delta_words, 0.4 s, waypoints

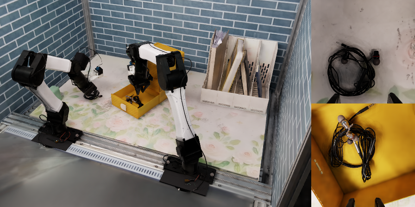R -77 804 1176, -7 99 14, 87 -1 49, 23. L -337 859 1255, 20 87 46, 68 21 -70, 52. Camera 919, 0 60 80, 100 0 0

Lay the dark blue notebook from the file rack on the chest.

R right 57 up 42 near 42 tipaway 10 cw 7 tipright 2 L right 10 down 39 away 19 tipaway 2 tipright 1 open 1
